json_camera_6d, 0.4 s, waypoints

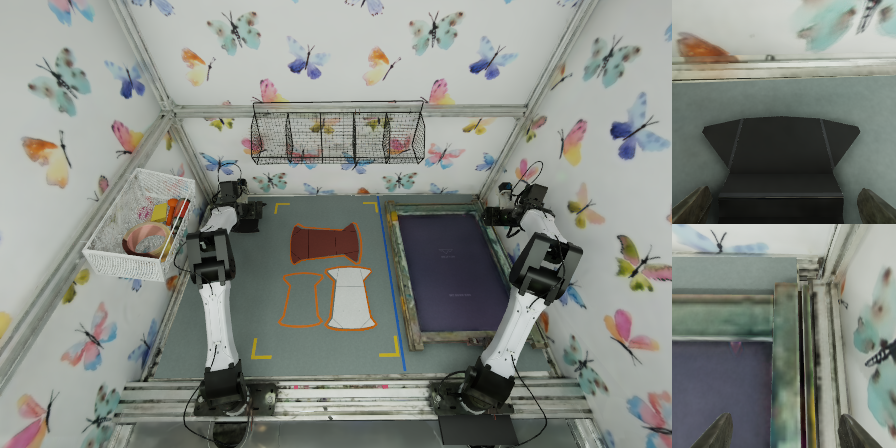R 574 -29 1034, -2 -5 100, 100 -1 2, 67. L -348 -59 1126, 2 -9 100, 100 2 -2, 92. Camera 870, 0 -63 -78
{"right": {"position": [0.574, -0.029, 1.034], "rotation": [-0.010, -0.999, -0.049, 1.000, -0.011, 0.018], "gripper": 0.067}, "left": {"position": [-0.348, -0.059, 1.126], "rotation": [0.016, -0.996, -0.086, 1.000, 0.017, -0.017], "gripper": 0.092}}

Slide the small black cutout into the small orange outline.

{"right": {"position": [0.575, -0.029, 1.034], "rotation": [-0.010, -0.999, -0.050, 1.000, -0.011, 0.018], "gripper": 0.067}, "left": {"position": [-0.349, -0.051, 1.136], "rotation": [0.019, -0.997, -0.073, 1.000, 0.020, -0.014], "gripper": 0.094}}
